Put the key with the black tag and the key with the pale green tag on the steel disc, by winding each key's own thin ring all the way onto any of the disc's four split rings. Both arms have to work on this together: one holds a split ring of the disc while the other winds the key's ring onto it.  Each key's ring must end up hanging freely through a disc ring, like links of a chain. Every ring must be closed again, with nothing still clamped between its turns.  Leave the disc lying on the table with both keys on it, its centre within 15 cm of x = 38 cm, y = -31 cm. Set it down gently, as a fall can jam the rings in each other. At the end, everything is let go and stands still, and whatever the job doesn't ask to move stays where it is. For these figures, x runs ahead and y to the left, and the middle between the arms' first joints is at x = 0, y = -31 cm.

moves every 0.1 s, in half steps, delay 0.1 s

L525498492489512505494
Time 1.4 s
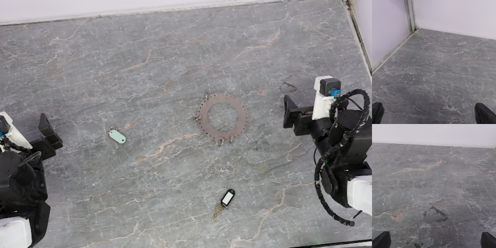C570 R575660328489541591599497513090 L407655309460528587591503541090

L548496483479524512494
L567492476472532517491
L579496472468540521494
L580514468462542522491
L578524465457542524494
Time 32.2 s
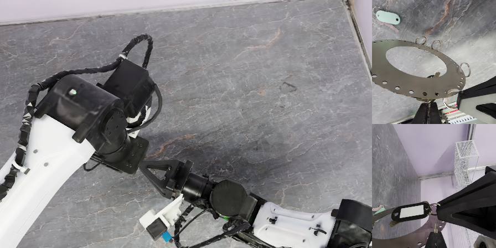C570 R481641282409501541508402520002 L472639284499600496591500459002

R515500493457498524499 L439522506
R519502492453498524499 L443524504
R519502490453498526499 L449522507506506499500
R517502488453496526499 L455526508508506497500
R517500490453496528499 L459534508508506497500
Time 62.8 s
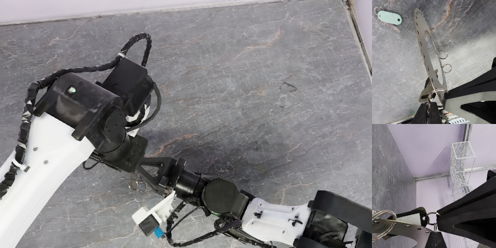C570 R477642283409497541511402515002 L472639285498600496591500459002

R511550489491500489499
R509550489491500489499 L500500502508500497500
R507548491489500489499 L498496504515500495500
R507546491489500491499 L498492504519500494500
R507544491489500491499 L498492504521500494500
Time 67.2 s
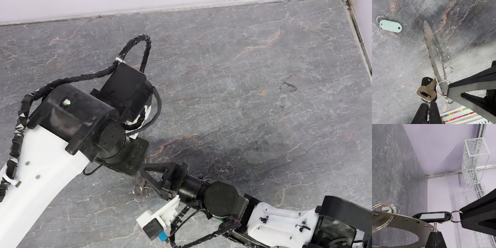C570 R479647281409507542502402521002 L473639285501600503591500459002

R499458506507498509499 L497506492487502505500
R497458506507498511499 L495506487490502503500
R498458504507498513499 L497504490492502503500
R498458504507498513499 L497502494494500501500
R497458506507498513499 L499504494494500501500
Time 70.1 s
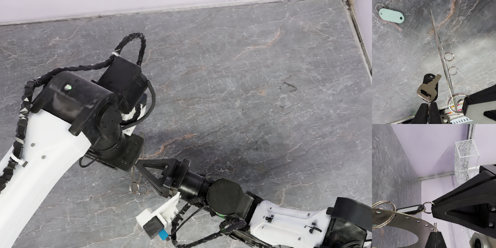C570 R479642282409502541508403522002 L468642285498600494592499460002

R512492497446504513499 L443540506508506499500
R514486499446506515499 L453546511510508497500
R514490497444506515499 L463556512510508497500
R514496497442506514499 L470564515512506497500
R514500497443506512499 L478568516512506497500
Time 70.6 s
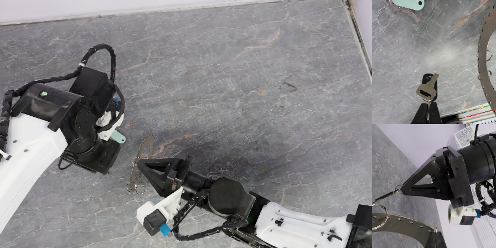C570 R480640282409506541517414548002 L456653285498600490592498461002

R514500497443506512499 L484570517514506497500
R514500497443506512499 L478554522514504497500
R514498497445506513499 L472544521512504499500
R515496495444506515499 L466536523512502499500
R513494493444506515499 L462538516508504501500
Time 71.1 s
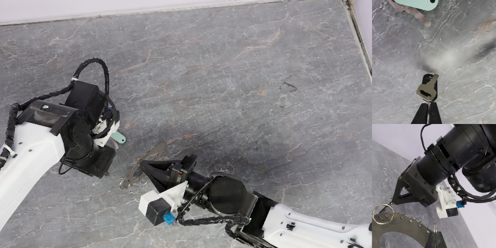C570 R482639281410511541524434571002 L451665286500600493592497460002

R513494493444504515499 L459542510506504501500
R513494493446504513499 L462546502
R511494495457504510499 L473542493498506502500
R506496497471502507499 L480532502
R504496496482500504499 L481528506
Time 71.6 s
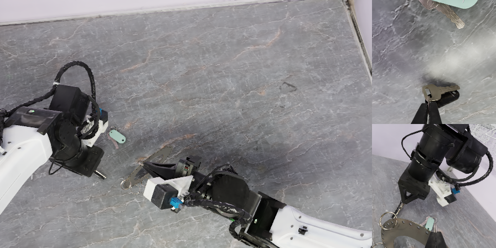C570 R484639281410516541531458585002 L444671288500600495592498460002

R502494496490500503499 L480528502
R502492498492500501499 L480528500
R502490498 L486524497
R502488498 L490520497
R500488498 L490520495
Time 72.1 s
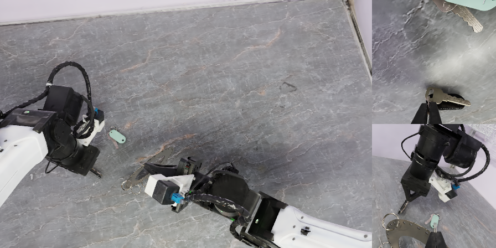C570 R484639280410518540532463588002 L441673289500600497591499459002

R500492500 L488520495
L489522493
L489522493
L489524493
L491524491
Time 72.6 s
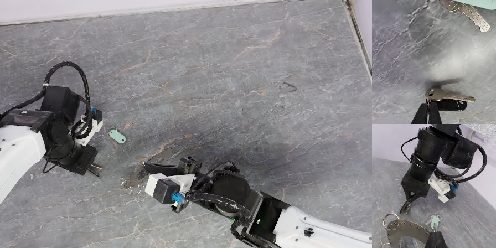C570 R484638280410518540532464588002 L439674290500600497591499459002

L493524491
L497518494
L497512494
L497512492
L497512492
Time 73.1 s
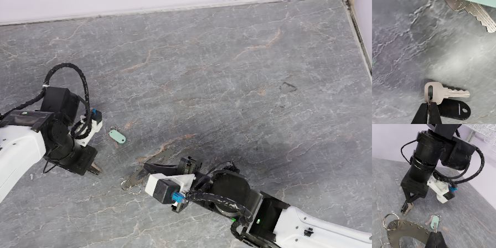C570 R484638280410518540532464588002 L439676290500600497591499459002

L497510494
L499508494
L499506494
L499506494
L499506494
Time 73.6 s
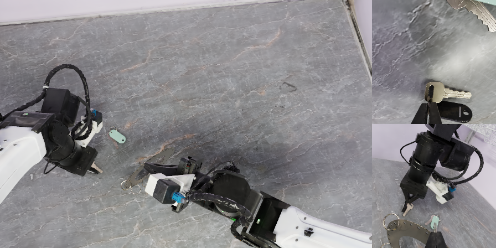C570 R484638280410518540532464588002 L439676289500600497591499458002

L499506494
L499506494
L499506494
L499506494
L499506494
L499506494
L499506494
L499506494
L499506494
L499506494
L499506494
L499506494
L499506494
R500500500502484500499 L497506492
R500498500502468500499 L497506490
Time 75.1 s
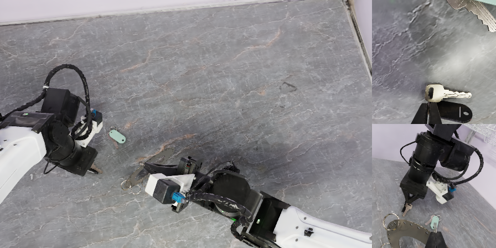C570 R484638280410518539531464588002 L439676289500600497591499458002

R500500500500452500499 L495506487
R495504489500442500499 L496506483
R490516477498468498499 L494506481
R489534467495498493499 L492504479
R489538465493524491499 L494504481
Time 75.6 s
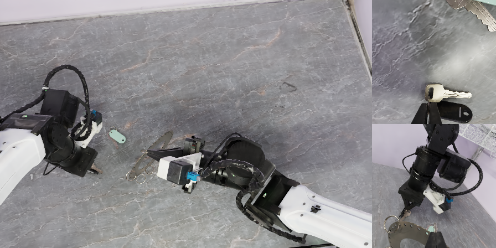C570 R485633285404513524517462591002 L439676289500600498591499458002

R496538478493542491499 L494506481494498501500
R508530499493540493499 L494506481494498503500
R517524516492532495499 L494506481494500503500
R520526518492522495499 L494504481494500501500
R517528510492514495499 L494506481494500503500
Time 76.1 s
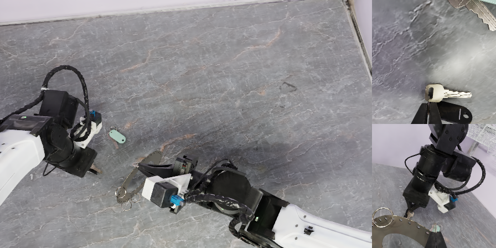C570 R482635279408514535528462588002 L439676289500600499591499458002

R514528503492508495499 L496504482494500501500
R512526501494506495499 L494504481494498503500
R510522499494504495499 L494504481494498501500
R504512498 L494504481494498503500
R502506498 L496506482494500501500
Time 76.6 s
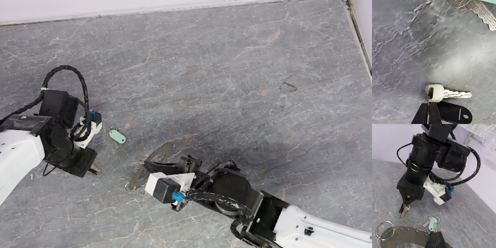C570 R484638281410517540532463587002 L439676289500600499591499458002

R500504498 L496504482494500501500
R500504498 L496504482494500503500
R500504498 L496504482494500503500
R500504498 L494504481494498503500
R500504498 L496504482494500501500
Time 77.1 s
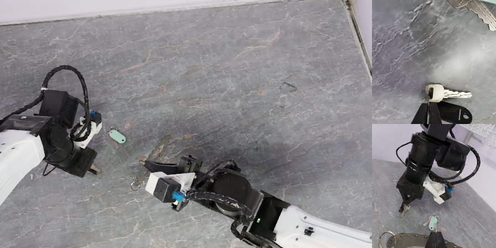C570 R484638281410517540533464587002 L439676289500600499591499458002

R500504498 L496504482494500501500
L496504482494500503500
L496504482494498503500
L496504482494498501500
L496504482494498501500
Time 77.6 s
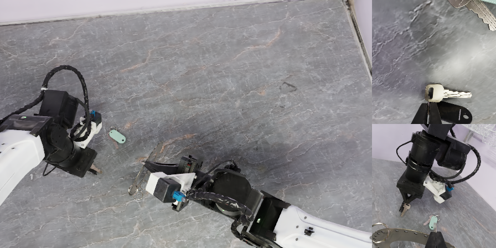C570 R484638281410517540532464587002 L439676289500600499591499458002

L496504482494500501500
L496504482494500503500
L496504482494498501500
L494504481494498503500
L496504482494500503500
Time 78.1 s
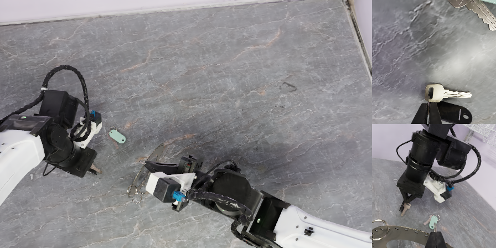C570 R484638281410518540532464588002 L439676289500600499591499458002

L496504482494498503500
L496504482494498501500
L494504481494500501500
L496504482494500501500
L496506482494500503500
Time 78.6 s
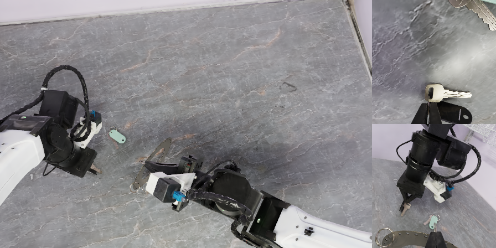C570 R484638281410518540532464588002 L439676289500600499591499458002

L496504482494498503500
L496504482494498501500
L496504482494498501500
L496504482494498501500
L496504482494498503500
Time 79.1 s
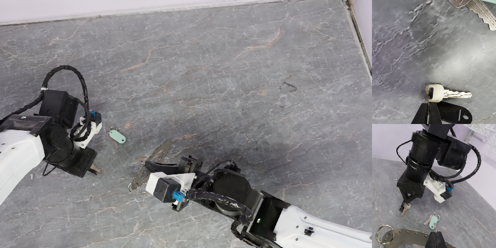C570 R484638281410518540532464588002 L439676289500600499591499458002

L496504482494498503500
L496504482494498501500
L496504482494500501500
L496504482494498503500
L496504482494500503500
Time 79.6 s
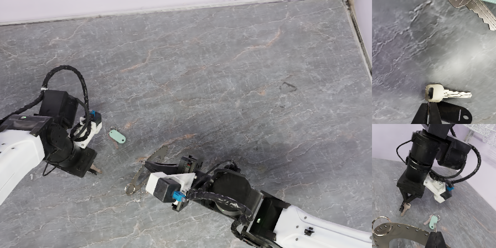C570 R484638281410518540532464588002 L439676289500600499591499458002

L496504482494498501500
L496504482494498501500
L496504482494498503500
L496504482494498503500
L496504482494498501500
L496504482494498501500
L496504482494500501500
L496504482494500503500
L496504482494498501500
L496504482494498501500
L496504482494498501500
L496504482494500501500
L496504482494500501500
L496504482494500501500
L496504482494498503500
L496504482494500501500
L496504482494498501500
L496504482494498501500
L496504482494498503500
L496504482494500503500
L496504482494500501500
L496504482494498501500
L496504482494498503500
L496504482494498501500
L496504482494498501500
L496504482494500501500
L496504482494500503500
L496504482494500503500
L496504482494498501500
L496504482494498501500
L496504482494498501500
L496504482494500501500
L496504482494500501500
L496504482494500501500
L496504482494498501500
L496504482494498501500
L496504482494500501500
L496504482494500503500
L496504482494500501500
L496504482494498501500
L496504482494498503500
L496504482494500503500
L496504482494500501500
L496504482494498501500
L496504482494498503500
L496504482494498501500
L496504482494500501500
L496504482494500501500
L496504482494500503500
L496504482494498503500
L496504482494498501500
L496504482494498501500
L496504482494498501500
L496504482494500503500
L496504482494500501500
L496504482494498501500
L496504482494498501500
L496504482494500503500
L493486487494500503500
L490466495494498501500
L488446501494498501500
L488428515
L490422521
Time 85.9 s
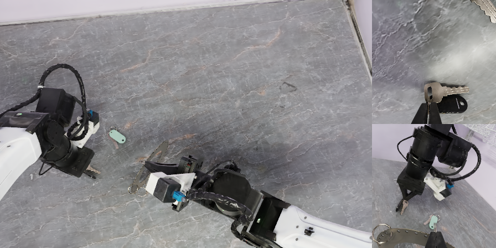C570 R484638281410518540532464588002 L437673289500600496591499459002

L490424515
L502456496
L514486481
L523510470
L529518469
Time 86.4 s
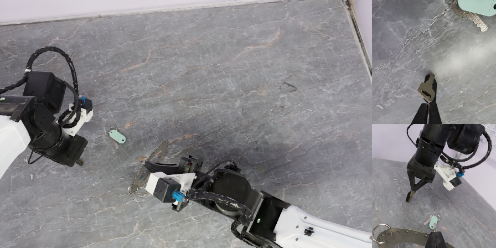C570 R484638281410518540532464588002 L436665292499600497591499459002

L535522473
L537530475
L536538483
L534544485
L522528500506496501500
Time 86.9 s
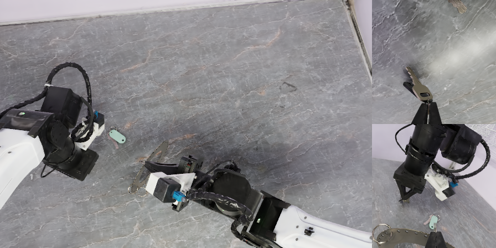C570 R484638281410518540532464588002 L442670285499600493590498457002

L523514506508496501500
L522510504508496501500
L522510498504496500500
L518508498
L514504501
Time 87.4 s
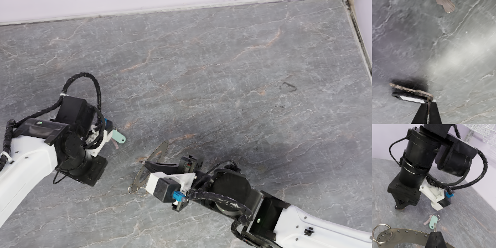C570 R484638281410518540532464588002 L446674283499600494590498457002

L512504501
L512506497
L512506497
L514506497
L514506499
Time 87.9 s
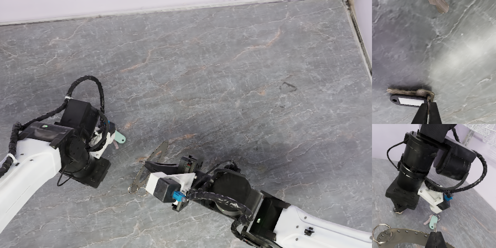C570 R484638281410518540532464588002 L447676283499600495591498458002

L512502499
L508502499
L506498501
L506498501
L506498501
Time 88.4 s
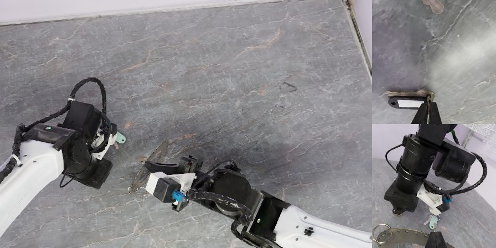C570 R484638281410518540532464588002 L448677282499600495591498458002

L506498501
L506498501
L506498501
L504498502
L502498502
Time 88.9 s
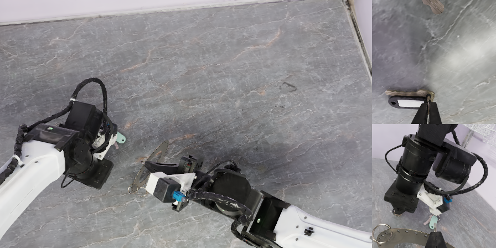C570 R484638281410518540532464588002 L448677282498600495591500459002

hold
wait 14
L502498502502500500514
L500498502502500500507
hold
hold
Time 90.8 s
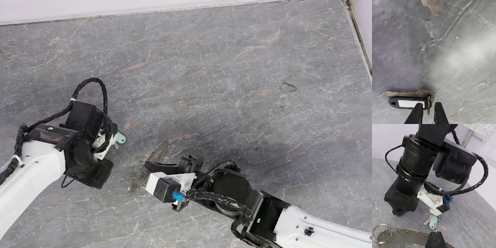C570 R484638281410518540532464588002 L448677282499600496591500459009

hold
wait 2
L500498500506500499500
L500498498510500497500
L498498496515500493500
L497500494515500493500
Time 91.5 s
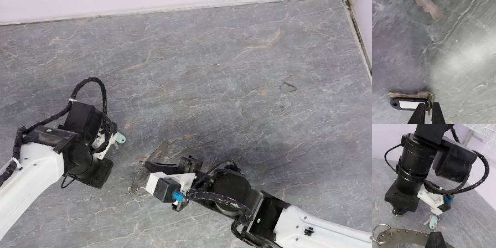C570 R484638281410518540532464588002 L448676283499600499591500459006

L498502496515500493500
L498504498515502491500
L498504498511502493500
L498504502507500495500
L498504504
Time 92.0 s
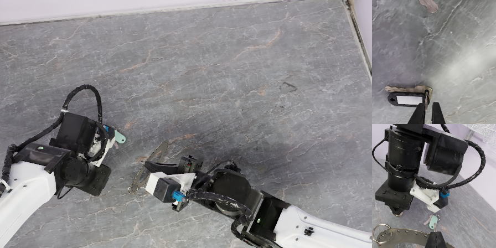C570 R484638281410518540532464588002 L449676282503600508591500458006

L496506500
L494506495
L494506495
L497506494
L498504496
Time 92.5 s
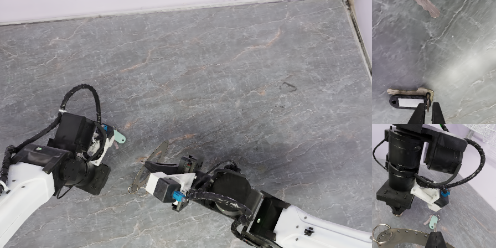C570 R484638281410518540532464588002 L448676282504600509591500459006

hold
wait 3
L498500502
hold
hold
hold
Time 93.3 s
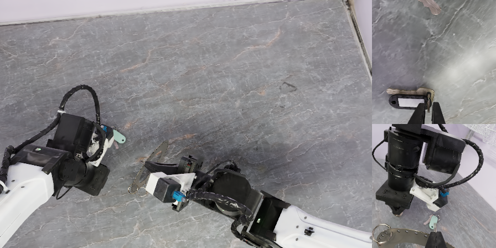C570 R484638281410518540532464588002 L448676282504600508591500459006

hold
L502500500500500500495
L502500500500500500495
hold
hold
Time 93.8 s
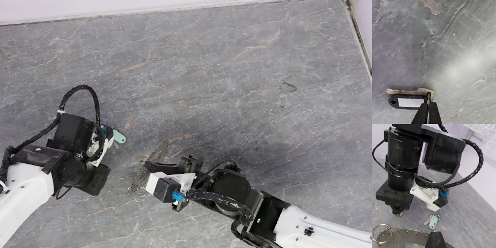C570 R484638281410518540532464588002 L448676282504600508591500459002

hold
L500500502500500502505
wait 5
R498500500514498497499 L496480504
R496502500529496493499 L491460505
R494506501539494488499 L491442507498500500500
R494514501546494484499 L488432501
R494522501546494482499 L486428495494500501500
R494524501548496481499 L487428489492502501500
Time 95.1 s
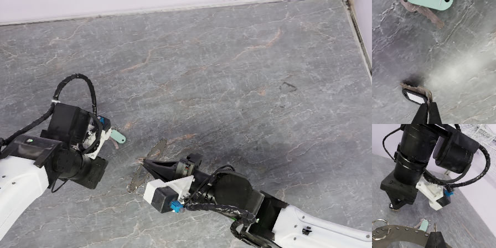C570 R484637281410513541528447580002 L448669285504599509591500459002

R494522499548496481499 L490428483490502501500
R494520499550494483499 L490430481490502501500
R494520503550496483499 L496430478490502501500
R493522505550498483499 L500428478490500501500
R493522505552498483499 L510430479490500503500
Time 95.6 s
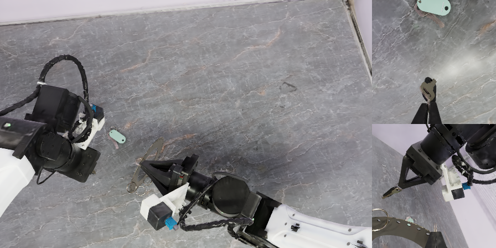C570 R482639281409510541519424562002 L447656286503600507591500459002

R493520505552500485499 L518434482490500503500
R494520503552500485499 L530446485490500503500
R494520503552500485499 L537458488486498503500
R496518504552500485499 L543474492483498504500
R495518506552500485499 L549482495483496504500
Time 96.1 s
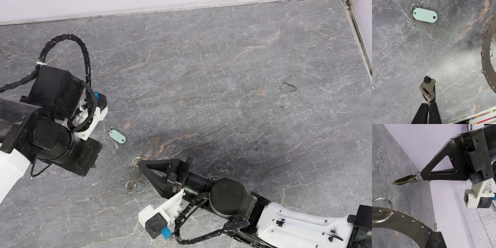C570 R481641282409505541511407536002 L453643287503600506590499457002

R498516504537500490499 L551486491485496507500
R500514504523500492499 L553488489487494507500
R500512504511502495499 L533492487489494505500
R502512502504502496499 L528496485489492505500
R502516502 L524496482491494505500
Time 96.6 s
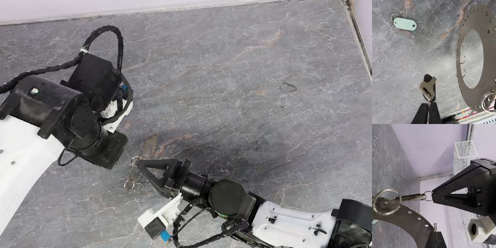C570 R480641282409501541507402518002 L464640288502600501590498456002

R502516504 L530496485491494505500
R502518502 L521498486493496505500
R502516502 L515500487493496505500
R502510502 L511502487493496505500
L513500487493496505500
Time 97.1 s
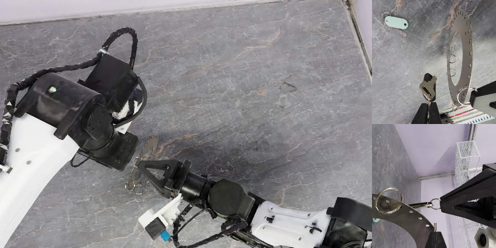C570 R480642282409502541506402517002 L469639287501600499591499458002

L515502487493498505500
L513502487494498503500
L511502487494496503500
L509500487496496504500
L507502491496498504500
